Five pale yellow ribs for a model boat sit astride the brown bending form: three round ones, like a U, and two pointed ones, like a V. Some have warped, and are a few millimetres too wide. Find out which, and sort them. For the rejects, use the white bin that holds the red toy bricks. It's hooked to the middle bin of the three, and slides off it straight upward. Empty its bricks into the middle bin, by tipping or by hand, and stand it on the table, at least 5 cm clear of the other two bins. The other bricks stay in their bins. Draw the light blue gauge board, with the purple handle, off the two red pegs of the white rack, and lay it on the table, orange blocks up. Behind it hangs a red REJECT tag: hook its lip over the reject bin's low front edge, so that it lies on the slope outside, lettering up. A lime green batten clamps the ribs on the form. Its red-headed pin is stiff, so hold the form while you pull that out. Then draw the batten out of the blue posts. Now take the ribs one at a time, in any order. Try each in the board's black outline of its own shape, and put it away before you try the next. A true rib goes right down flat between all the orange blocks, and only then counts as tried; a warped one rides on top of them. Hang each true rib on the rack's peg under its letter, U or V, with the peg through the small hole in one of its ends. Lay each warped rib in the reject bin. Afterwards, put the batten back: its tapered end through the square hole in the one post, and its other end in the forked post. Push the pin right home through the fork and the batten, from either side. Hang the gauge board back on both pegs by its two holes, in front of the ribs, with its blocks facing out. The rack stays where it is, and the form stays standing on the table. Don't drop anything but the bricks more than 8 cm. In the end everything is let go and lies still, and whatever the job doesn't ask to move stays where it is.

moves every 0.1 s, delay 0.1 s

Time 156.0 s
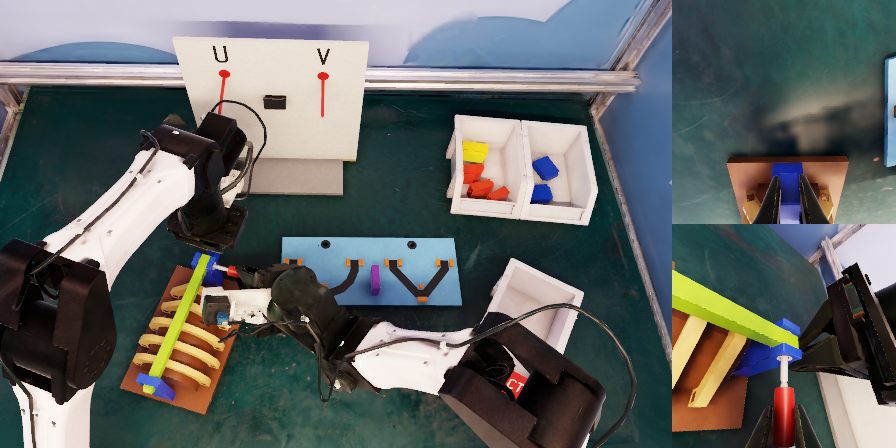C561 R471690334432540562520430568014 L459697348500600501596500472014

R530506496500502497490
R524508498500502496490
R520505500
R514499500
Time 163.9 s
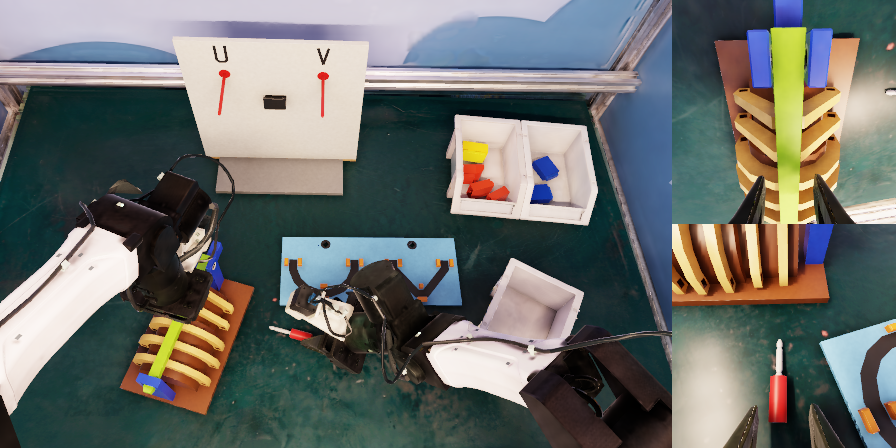C561 R497705316429567521530501595034 L451689319500600502596500472035

R510491493 L500506499
R510492493 L499505499
R509494493 L500505499
R508496494 L500504499
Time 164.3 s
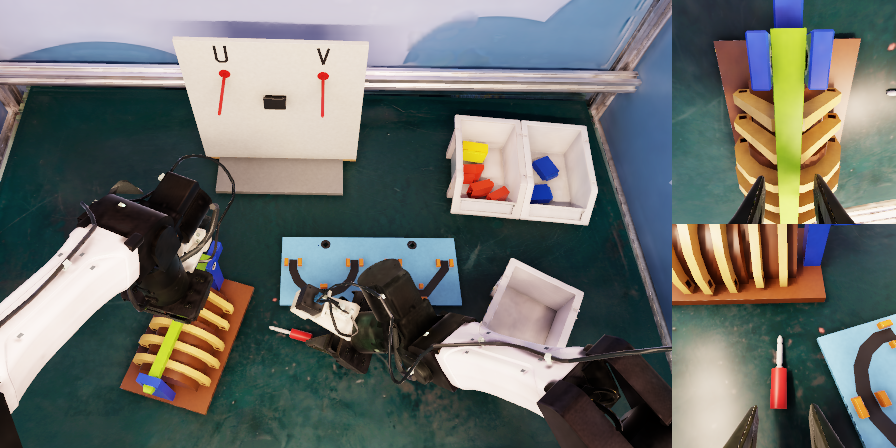C561 R499703315429567521530501595034 L451690319500600501596500472035

R506497495 L500502499
R505498495
R505497495
R504497496
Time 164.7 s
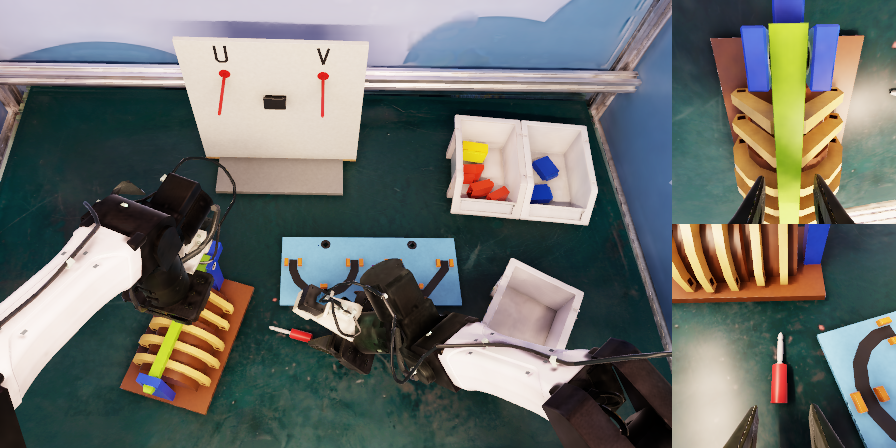C561 R500703315429568521529501596034 L451691318500600500596500472035

R503497497
R502499499
R501501499
R501501499
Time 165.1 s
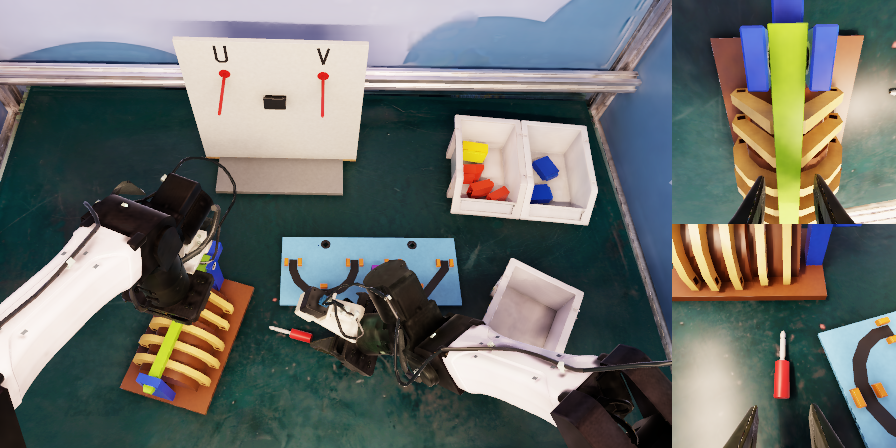C561 R500702314429568521529501596034 L451691318500600500596500472035

hold
hold
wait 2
L500500500500500500465
L500500500500500500465
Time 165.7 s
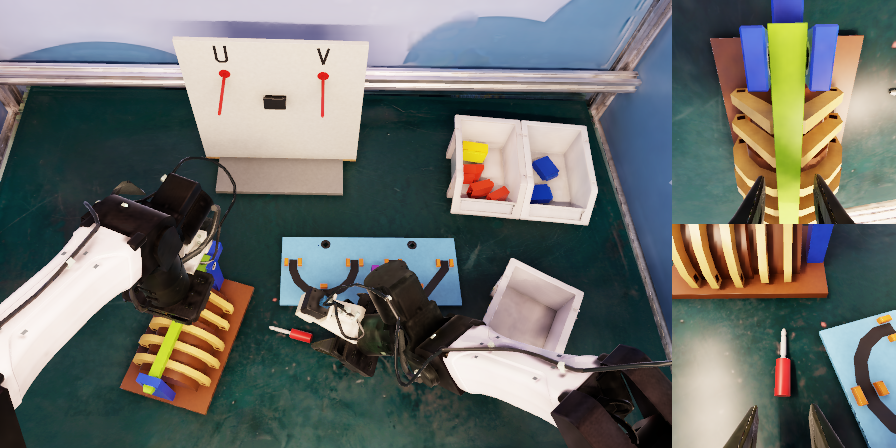C561 R501702314429568520528501596034 L451691318500600500596500472014

L500500500500500500486
L500500500500500500488
L500500500500500500488
L500500500500500500488
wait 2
L500500505
L501499509
L502499514
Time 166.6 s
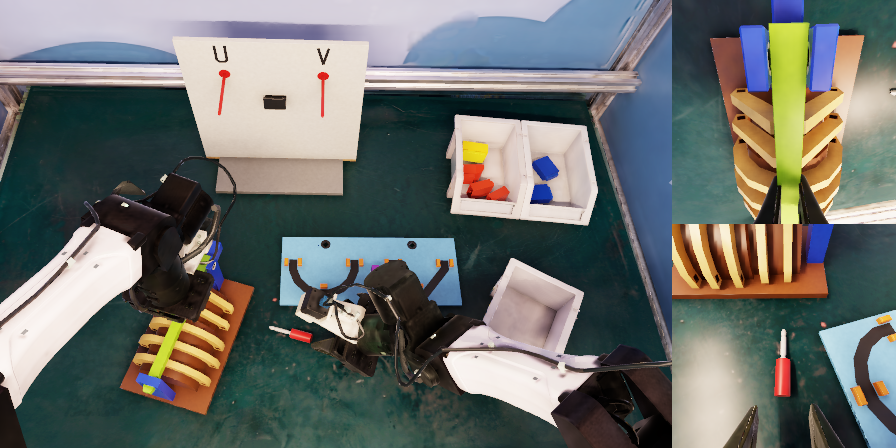C561 R501702314429568521528501596034 L451691318500600500596501472013

L504499517
L504499517
L504498518
L503489515
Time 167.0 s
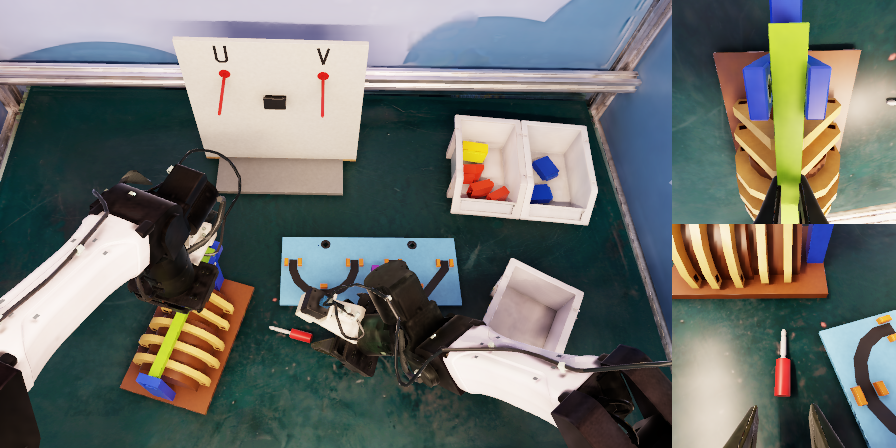C561 R501702314429568521528501596034 L452690322499600499596501472013

L502480511
L494472510
L487467511
L473474514
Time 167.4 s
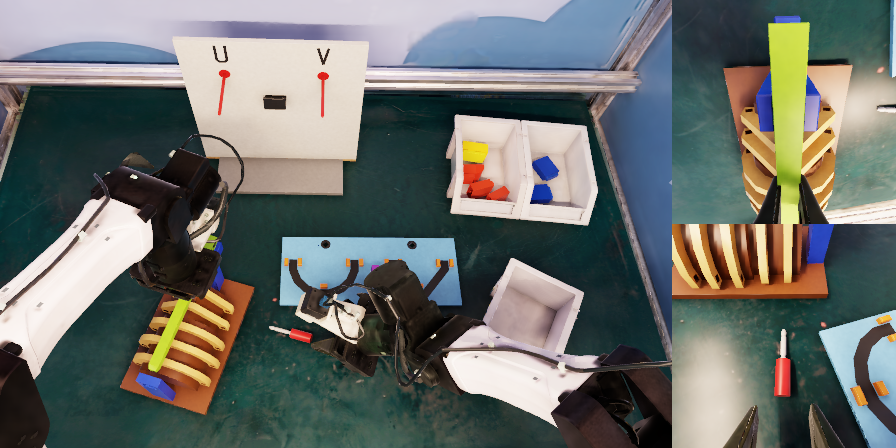C561 R501702314429568521528501596034 L452686326499600500596501471013

L464481515
L461488515
L461494517
L463497519
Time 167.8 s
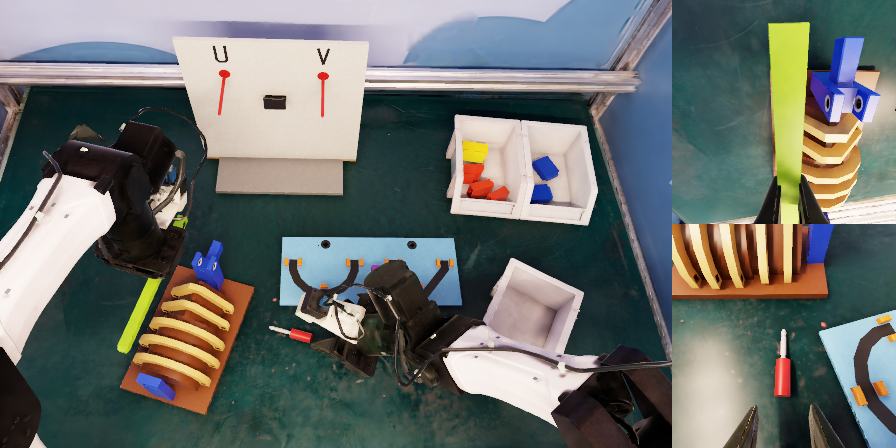C561 R501702314429568521528501596034 L439681331499600500597501474013

L462499520
L471512517
L479524514
L487534512502502499490
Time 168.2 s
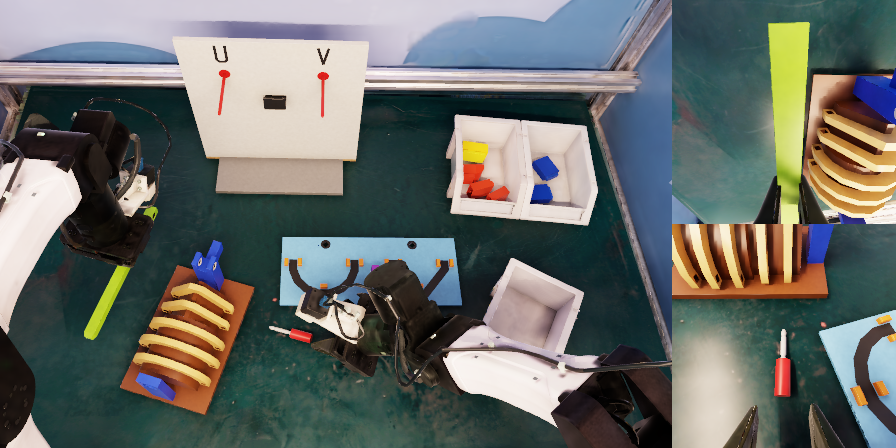C561 R501702314429568521528501596034 L428685336499600499596501474013

L492542509
L495541510
L497535511504501499490
L498521512505500499490
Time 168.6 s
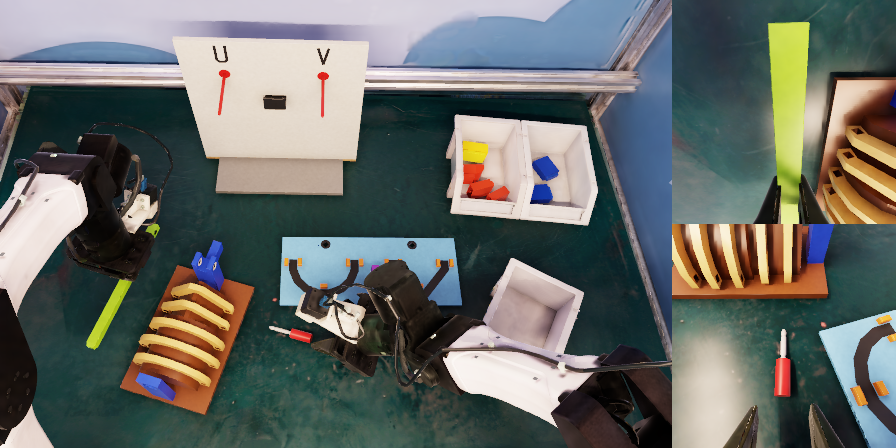C561 R501702314429568521528501596034 L427698335499600496596500472013

L499517512505500499490
L498515509504500499490
L498517506
L498514505
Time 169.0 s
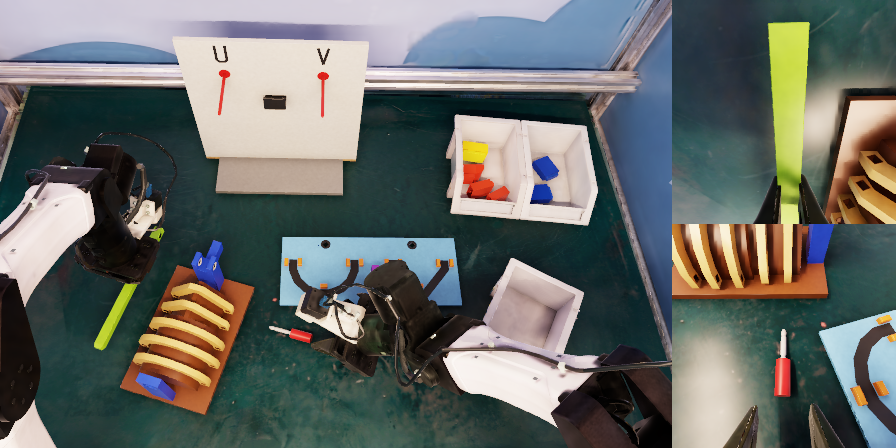C561 R501702314429568521528501596034 L427704336499600498596501472013

L498511505
L499509505
L498510504
L498511503
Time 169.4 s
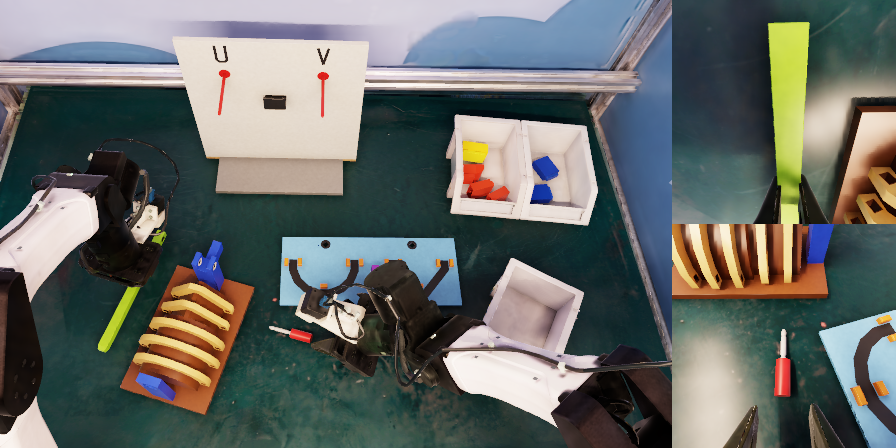C561 R501702314429568521528501596034 L427707337499600499596501471013

L499511503
L499510503
L499506503
L498504503
